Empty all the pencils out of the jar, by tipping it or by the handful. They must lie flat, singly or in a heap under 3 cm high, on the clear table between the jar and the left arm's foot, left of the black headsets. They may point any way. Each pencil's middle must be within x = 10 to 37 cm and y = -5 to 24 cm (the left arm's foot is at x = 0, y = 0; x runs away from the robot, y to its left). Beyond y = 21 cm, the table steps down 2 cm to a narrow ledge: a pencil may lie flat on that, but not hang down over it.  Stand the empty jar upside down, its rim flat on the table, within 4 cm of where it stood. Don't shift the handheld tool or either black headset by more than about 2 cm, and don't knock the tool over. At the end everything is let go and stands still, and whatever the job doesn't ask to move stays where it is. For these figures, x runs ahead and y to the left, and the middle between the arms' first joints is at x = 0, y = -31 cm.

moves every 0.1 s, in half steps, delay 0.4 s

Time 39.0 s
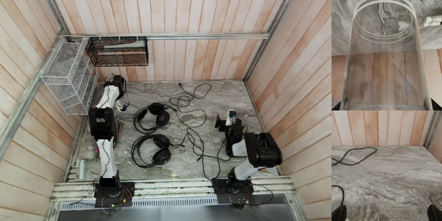C555 R591724395508520598600496492094 L404721415433573512484501401086

L501504496
L501504496
L501504498
L502504500
L504504499
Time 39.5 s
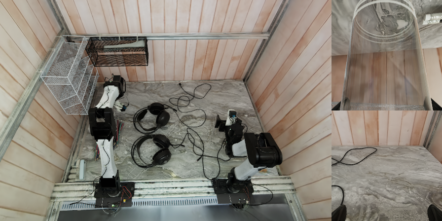C555 R591724395508520598600496492094 L404721415432573511484500401086

L504504499
L504504499
L504504499
L504502499
L504502499501500496514
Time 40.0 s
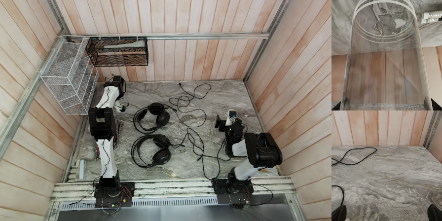C555 R591724395508520598600496492094 L403721415431571510484499401086

L504502499501500496508
L504502499501500496506
L499492504
L498486507
L497486505
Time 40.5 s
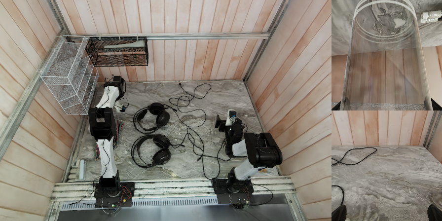C555 R591724395508520598600496492094 L403722414431572510484498401090

L511472503
L525458500
L551434491
L574418482502498500500
L582420467499498486500
L577432454493498473500
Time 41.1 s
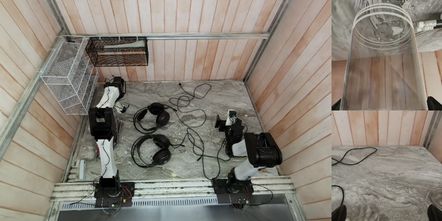C555 R591724395508520598600496492094 L404722414433574509484498401092

L559462440488496460500
L548472435486496454500
L545474433489496449500
L543466434493496446500
L544464427497496445500
